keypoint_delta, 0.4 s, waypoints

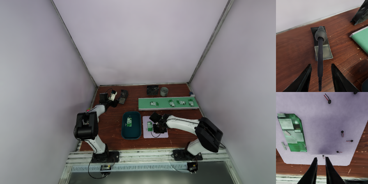R 141 867 284, -5 100 5, 100 5 1, 17. L -243 798 559, 32 64 70, 91 1 -42, 47. Camera 898, -3 77 64, 100 3 0

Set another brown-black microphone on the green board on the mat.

R498515502515501491506498491 L500500500504500498496500502
